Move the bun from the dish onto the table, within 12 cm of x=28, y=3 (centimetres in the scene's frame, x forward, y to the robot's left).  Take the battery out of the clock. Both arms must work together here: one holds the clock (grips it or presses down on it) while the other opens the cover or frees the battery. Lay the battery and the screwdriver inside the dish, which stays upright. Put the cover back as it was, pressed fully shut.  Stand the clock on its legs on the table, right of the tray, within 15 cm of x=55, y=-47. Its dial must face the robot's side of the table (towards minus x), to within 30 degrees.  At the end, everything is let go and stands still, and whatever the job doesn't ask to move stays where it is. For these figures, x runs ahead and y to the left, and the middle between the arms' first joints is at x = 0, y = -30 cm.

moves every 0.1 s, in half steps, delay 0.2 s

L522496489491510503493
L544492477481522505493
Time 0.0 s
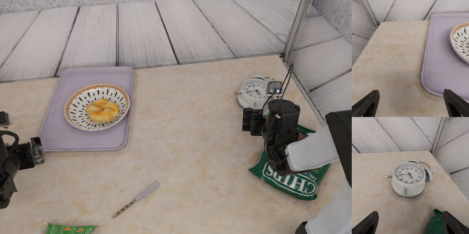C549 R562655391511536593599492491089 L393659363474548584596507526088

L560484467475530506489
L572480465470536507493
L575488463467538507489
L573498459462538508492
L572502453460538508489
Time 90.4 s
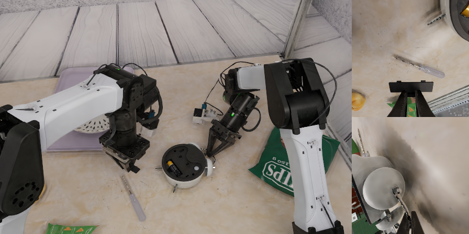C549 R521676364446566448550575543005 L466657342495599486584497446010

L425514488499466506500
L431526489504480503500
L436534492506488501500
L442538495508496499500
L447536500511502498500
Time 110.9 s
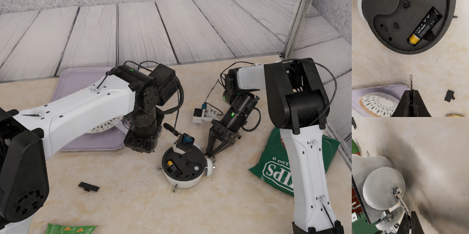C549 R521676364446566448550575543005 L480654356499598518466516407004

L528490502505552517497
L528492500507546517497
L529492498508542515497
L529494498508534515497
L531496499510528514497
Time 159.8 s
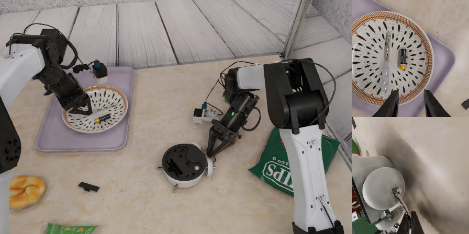C549 R522676364447566447551575543005 L434654387528594517556498417035

L512514435490460511509
L510512439492458511506
L508514438492458511509
L506514434490456511506
L507516432490456511509
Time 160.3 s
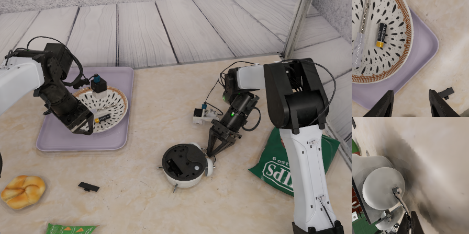C549 R522676364447566447551575543005 L436655371519597514572496431049

L507516430490456511506
L507516430488456510509
L507516430488456510506
L504522434488460510509
L502528434488462510506
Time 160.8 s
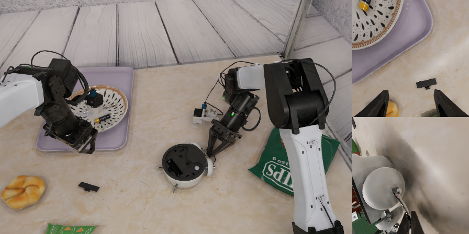C549 R522676364447566447551575543005 L437656358511599512585497448062

L502538446491470509500
L503546456493476507500
L505552468497482506500
L505550481499488506500
L506544489501492504500
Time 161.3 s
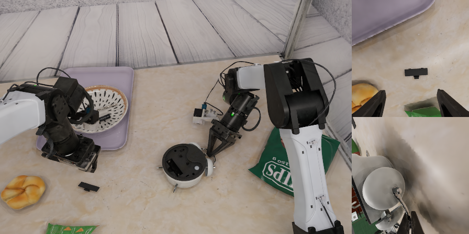C549 R522676364447566447551575543005 L437661344505600507594498465070

L504530499502494502500
L505526497
L505524497
L504528490
L504530488
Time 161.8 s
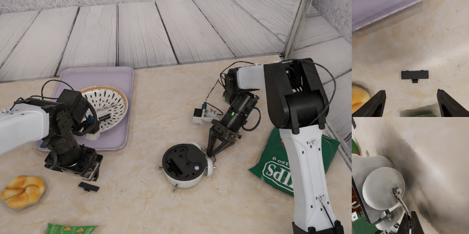C549 R522676364447566447551575543005 L438666342504600507595499468070

L506530489
L506528489
L505524493
L503518492
L503514494
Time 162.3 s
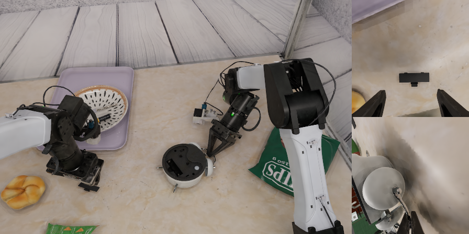C549 R522676364447566447551575543005 L438669341504600508595499469070

L503514492
L502514490495498505500
L502514490495498505500
L502514490495498505500
L502514490495498503500
L502514490495498503500
L501514492
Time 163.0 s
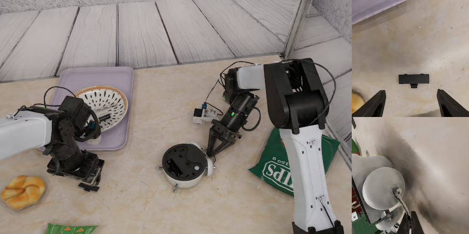C549 R522676364447566447551575543005 L438670342504600509595499469070

L499514492
L499514492
L499514492
L499512494
L501512494
L501512494
L501512494
L501512494
L501512494
L499512494
L499510494
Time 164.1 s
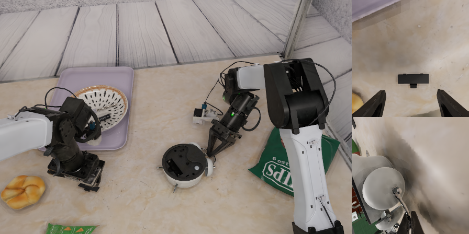C549 R522676364447566447551575543005 L439670341504600508595499469070

L497510495
L499510496
L499510496
L499510496
L499508496
L500520498
L502528498
L504532499
L504530499
